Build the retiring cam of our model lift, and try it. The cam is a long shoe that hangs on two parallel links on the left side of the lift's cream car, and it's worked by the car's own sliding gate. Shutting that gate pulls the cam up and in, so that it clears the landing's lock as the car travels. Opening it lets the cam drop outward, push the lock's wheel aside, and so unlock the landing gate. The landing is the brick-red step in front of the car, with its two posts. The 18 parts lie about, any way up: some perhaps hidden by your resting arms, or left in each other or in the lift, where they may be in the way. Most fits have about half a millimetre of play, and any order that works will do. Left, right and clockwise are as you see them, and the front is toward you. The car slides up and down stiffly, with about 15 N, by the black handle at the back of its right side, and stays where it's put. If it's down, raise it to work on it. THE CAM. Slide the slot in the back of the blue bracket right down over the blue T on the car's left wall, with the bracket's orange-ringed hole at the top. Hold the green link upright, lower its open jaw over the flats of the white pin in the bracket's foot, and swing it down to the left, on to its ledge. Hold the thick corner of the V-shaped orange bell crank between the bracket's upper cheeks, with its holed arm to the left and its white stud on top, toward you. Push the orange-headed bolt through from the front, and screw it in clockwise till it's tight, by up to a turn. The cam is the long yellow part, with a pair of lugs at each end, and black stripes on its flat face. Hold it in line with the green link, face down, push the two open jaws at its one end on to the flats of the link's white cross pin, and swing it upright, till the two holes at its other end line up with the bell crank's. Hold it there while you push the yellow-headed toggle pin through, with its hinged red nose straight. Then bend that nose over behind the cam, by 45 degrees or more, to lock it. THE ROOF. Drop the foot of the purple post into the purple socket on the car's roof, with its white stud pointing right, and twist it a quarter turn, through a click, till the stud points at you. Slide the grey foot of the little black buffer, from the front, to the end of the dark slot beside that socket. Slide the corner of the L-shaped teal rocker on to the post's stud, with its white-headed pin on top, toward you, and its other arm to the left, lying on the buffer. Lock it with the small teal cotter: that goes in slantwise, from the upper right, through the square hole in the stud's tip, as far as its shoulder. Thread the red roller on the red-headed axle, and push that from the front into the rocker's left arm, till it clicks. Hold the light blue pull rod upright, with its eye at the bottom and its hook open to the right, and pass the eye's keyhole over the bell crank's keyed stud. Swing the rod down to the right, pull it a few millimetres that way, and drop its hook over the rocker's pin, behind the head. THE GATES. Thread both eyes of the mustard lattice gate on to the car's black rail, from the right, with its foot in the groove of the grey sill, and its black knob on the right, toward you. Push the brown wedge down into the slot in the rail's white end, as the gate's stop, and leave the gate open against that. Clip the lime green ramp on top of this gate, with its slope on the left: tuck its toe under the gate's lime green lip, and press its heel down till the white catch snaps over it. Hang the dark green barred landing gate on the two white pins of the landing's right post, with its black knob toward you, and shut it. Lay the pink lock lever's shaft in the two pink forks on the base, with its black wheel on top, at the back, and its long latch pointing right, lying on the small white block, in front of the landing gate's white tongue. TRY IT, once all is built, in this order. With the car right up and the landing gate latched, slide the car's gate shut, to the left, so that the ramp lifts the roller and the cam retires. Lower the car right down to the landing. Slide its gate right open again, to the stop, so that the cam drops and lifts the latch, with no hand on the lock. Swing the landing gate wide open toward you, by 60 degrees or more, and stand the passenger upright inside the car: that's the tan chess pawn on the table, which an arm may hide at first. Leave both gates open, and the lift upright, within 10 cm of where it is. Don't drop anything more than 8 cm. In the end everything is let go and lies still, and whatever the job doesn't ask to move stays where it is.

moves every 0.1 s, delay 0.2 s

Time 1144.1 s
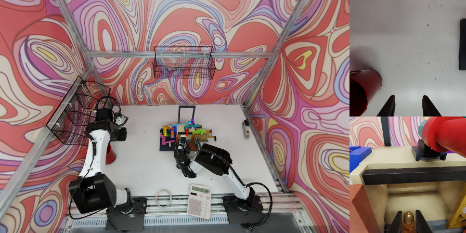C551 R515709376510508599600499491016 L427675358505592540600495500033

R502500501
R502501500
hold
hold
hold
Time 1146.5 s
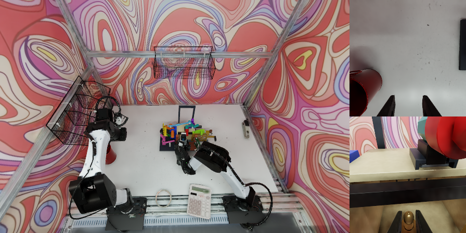C551 R516710382511506599599500489016 L427675358505592540600495500033

R500504500
R500504500
R500504499
R500504499
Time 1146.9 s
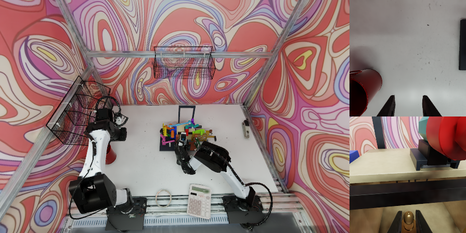C551 R516710382511507599599500489016 L427675358505592540600495500033

R500504499
R500504499499500499514
R500504499499500499507
R500503499499500499505
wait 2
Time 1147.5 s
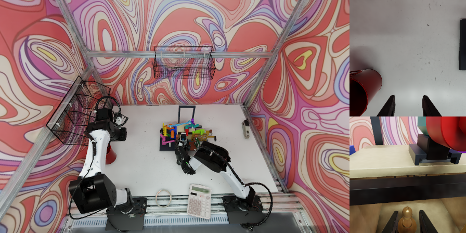C551 R517711382511507599599499489024 L427675358505592540600495500033

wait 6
R500499495
R500499490
R500499487
R500499483
R500498477
R499497473
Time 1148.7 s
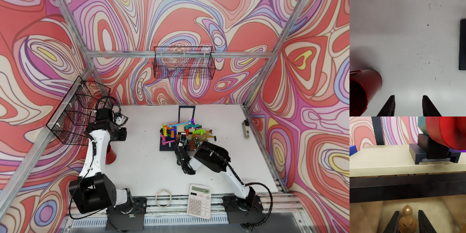C551 R517711381511507599599500489023 L427675358505592540600495500033

R500496470
R500494471
R501494475
R502490482
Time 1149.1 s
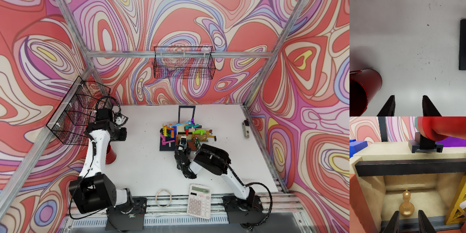C551 R516711373510508599600498490023 L427675358505592540600495500033

R503487487501503503500
R503485489502503504500
R503484489502503505500
R502482489503502505500
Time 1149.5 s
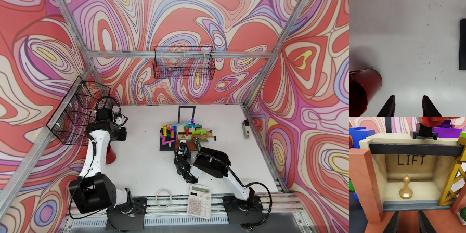C551 R516713368510510599599494491023 L427675358505592540600495500033

R501481489503502506500
R500479490504502507500
R500479493504502508500
R500478496505502509500
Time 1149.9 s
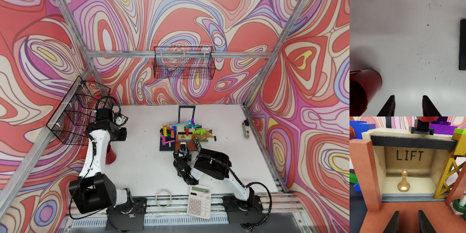C551 R517714365510511599599492491023 L427675358505592540600495500033

R500477499505503509500
R499477499505503509500
R499477499505503509500
R499477499505502509500
R498478500505502509500
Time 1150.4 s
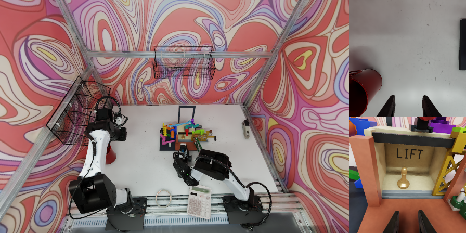C551 R517714364510511599599491491023 L427675358505592540600495500033

R498482500504501508500
R499489500503501505500
R499496500501500503500
hold
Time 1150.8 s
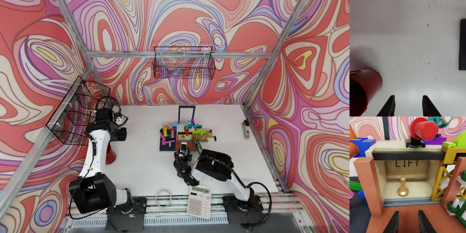C551 R517708364511508599599498489023 L427675358505592540600495500033

hold
hold
R497495494499498499537
R495490487499496498537
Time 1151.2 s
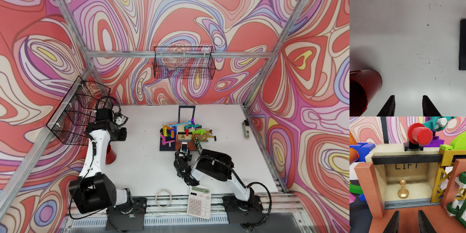C551 R517708364512507599599499488023 L427675358505592540600495500033

R492477484498492495520
R491469485497490492500
R490461487496486489500
R489459486496483486500
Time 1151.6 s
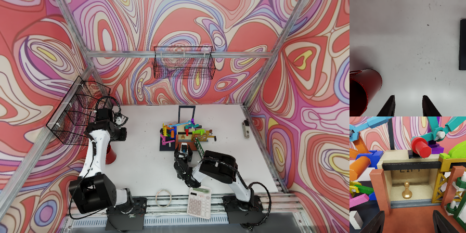C551 R515700359506507600600501494060 L427675358505592540600495500033

R489459486495479484500
R488460488494476483500
R492459499491474485500
R496460509489474487500
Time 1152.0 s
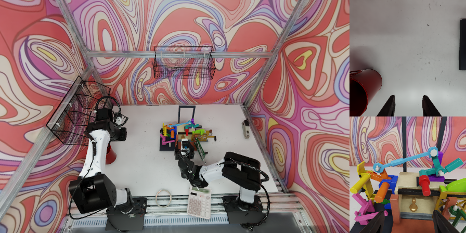C551 R513681355490508599599498510060 L427675358505592540600495500033

R510470524485478488500
R518479534481482488500
R523497531480487487500
R524512523479490487500
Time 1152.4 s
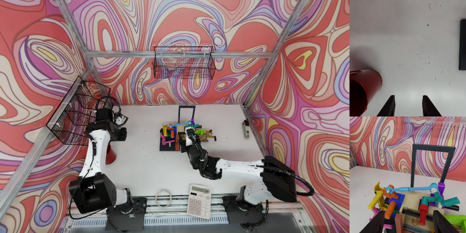C551 R518661362473515595596498527060 L427675358505592540600495500033

R524522517479493487500
R514521509484494490500
R518515507485496493500
R527511508486499493500
